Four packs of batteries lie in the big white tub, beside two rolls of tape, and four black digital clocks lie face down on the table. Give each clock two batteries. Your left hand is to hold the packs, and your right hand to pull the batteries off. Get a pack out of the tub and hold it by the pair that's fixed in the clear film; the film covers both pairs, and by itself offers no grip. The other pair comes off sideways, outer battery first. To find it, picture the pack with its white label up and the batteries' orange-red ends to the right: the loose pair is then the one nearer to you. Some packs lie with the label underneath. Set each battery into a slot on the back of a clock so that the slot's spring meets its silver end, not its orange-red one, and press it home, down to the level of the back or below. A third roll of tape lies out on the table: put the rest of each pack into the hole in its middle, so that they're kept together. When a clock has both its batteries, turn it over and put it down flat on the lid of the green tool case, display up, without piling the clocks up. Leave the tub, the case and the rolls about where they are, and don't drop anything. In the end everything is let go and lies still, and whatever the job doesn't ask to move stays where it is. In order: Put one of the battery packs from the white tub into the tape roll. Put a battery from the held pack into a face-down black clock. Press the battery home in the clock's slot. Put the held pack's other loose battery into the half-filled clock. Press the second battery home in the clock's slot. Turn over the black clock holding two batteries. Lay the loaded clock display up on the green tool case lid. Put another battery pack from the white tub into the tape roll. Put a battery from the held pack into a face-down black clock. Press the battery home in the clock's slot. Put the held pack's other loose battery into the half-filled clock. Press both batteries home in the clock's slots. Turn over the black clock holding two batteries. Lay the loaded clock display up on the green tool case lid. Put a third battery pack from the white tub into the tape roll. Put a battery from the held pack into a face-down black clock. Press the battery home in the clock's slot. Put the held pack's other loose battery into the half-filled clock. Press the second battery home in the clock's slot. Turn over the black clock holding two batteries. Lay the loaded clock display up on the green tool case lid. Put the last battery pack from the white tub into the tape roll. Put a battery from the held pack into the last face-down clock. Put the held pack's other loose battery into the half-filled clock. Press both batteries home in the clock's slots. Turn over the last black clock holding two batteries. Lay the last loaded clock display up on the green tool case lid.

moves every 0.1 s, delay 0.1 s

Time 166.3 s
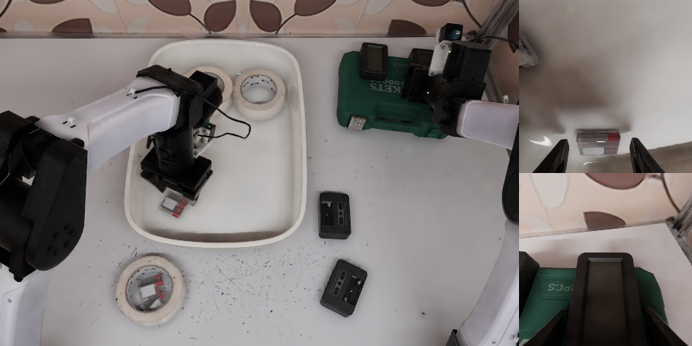C562 R590665398511554583599498489066 L467678334488598484589504456059

R500464498 L499504503501499500500
R500459500504500500500 L500502503
R500456502506500499500 L499501503
R500453504508500499500 L499501502
R500451505509500499500 L500501502
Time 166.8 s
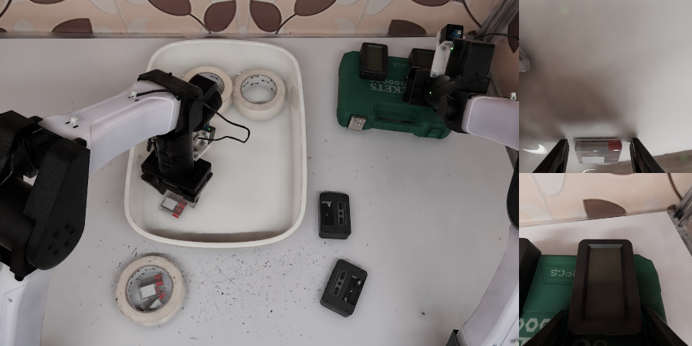C562 R590664395510560579599498489066 L467679334488598484590504456059

R501453506510500499500 L499501502
R501453506510500499500
R501454506510500499500
R500455505510500499500
R500457505510500499500
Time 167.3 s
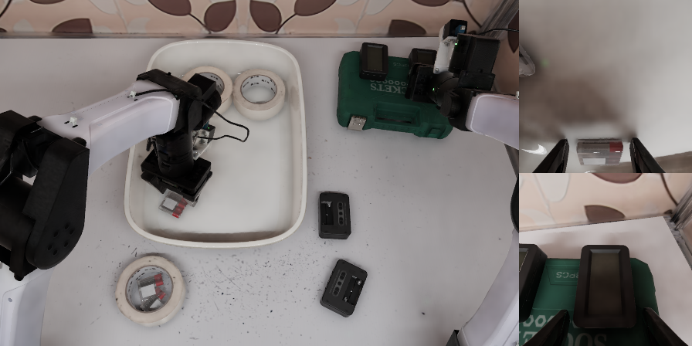C562 R590661394510560580599498489066 L466679334488598485590504456059

R500459505509500499500
R500463505509500499500
R500464505508500499500
R500464505508500499500
R501464505508500499500
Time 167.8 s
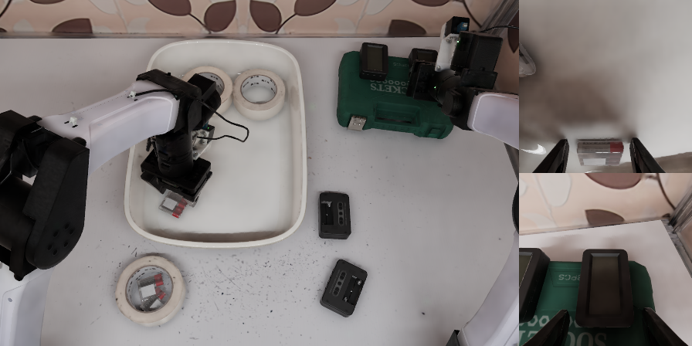C562 R590659394510559580599498489066 L466679334488598485590504456059

R501467505508500499500
R501476505506500499500
R500488504504500499500
R500496504
R501498504
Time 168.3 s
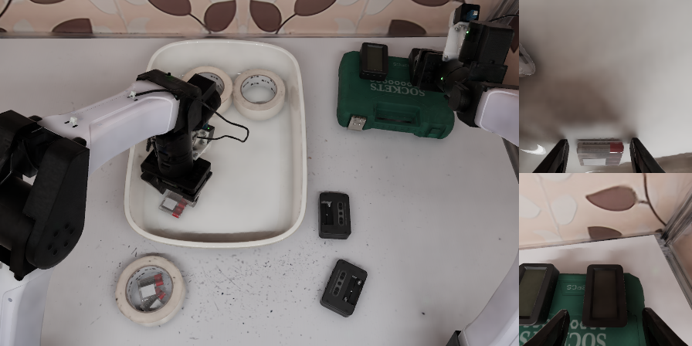C562 R590651395511554584599498488066 L466679334488598484590504456059

R501499503
R501499503
R501500502
hold
R500502501
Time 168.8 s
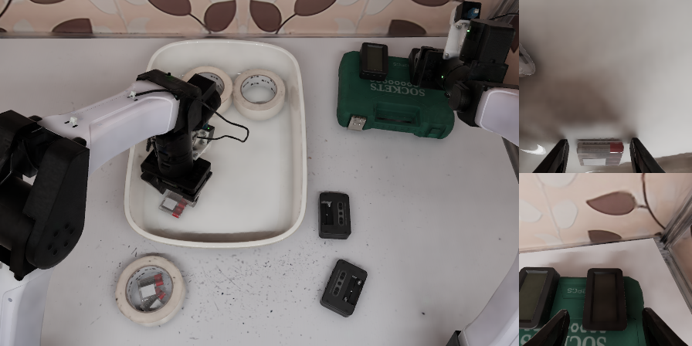C562 R590650396511552585599498488066 L466679334488598484590504456059

R500503500
R501503500
R501504500
R500504500
R500504499
R500505499
R500504499
R499504499
R500504499
R500504499 L501500500499499500500
R500504499 L501499500499497500500
R500504499 L502499502
R500504499 L502498504
R500502499 L503498506
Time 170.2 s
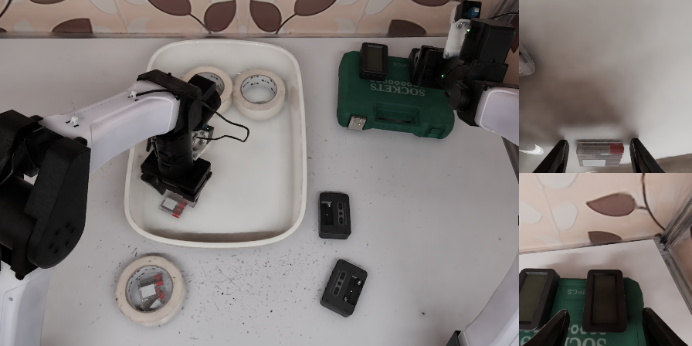C562 R590649396511552585599498488066 L466680334488598484591504458059

L503498506
L503498505
L502498504
L502498503
L502498504
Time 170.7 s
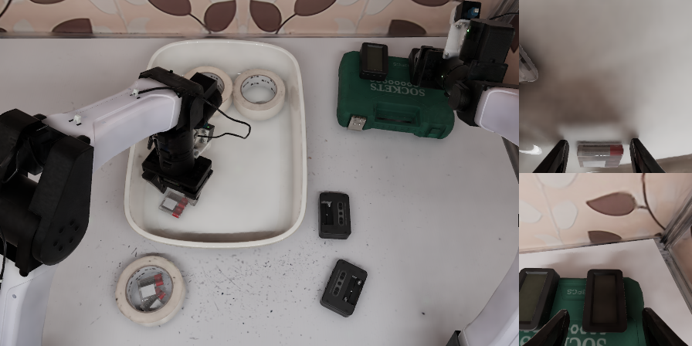C562 R590650396511552585599498488066 L467680335488598483591504458059

L502498503
L501498503
L501498502
L501498501
hold
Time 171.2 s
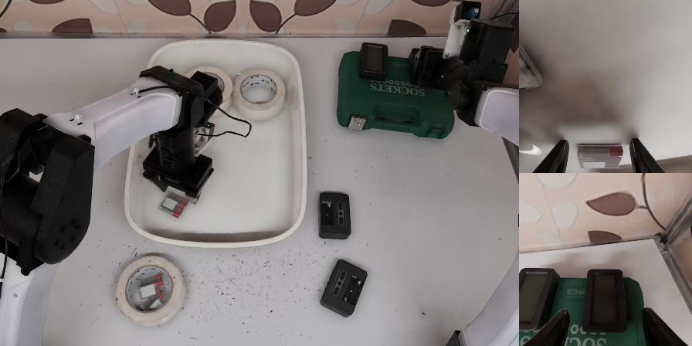C562 R590650396511552585599498488066 L467680336488598483591504459059

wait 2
L499499498500502500500
L499499497501503500500
L499499494500503500500
L499500491500504500500
L499499491500504500500
L499499492500503500500
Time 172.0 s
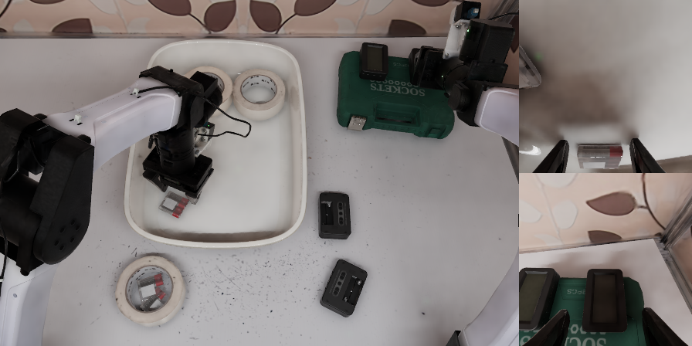C562 R590650396511552585599498488066 L467680335488598483591504459059

L500499494
L500499495
L500499495
L500499495
L500499496
L501499497
